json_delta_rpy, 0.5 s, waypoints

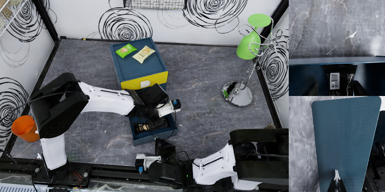R 140 -46 46, 83 35 -44, 41 16 90, 4. L 238 -57 33, 17 -47 -87, -94 -34 0, 52. Camera -117 -7 763, 54 4 -84, 7 -100 0

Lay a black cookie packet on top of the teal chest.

{"right": {"position": {"x": -0.6, "y": 0.6, "z": -0.9}, "rotation": {"roll": -0.1, "pitch": 0.3, "yaw": 0.2}, "grip": 0.00}, "left": {"position": {"x": -5.3, "y": 3.5, "z": -10.6}, "rotation": {"roll": 0.7, "pitch": 0.6, "yaw": 0.0}, "grip": 0.44}}
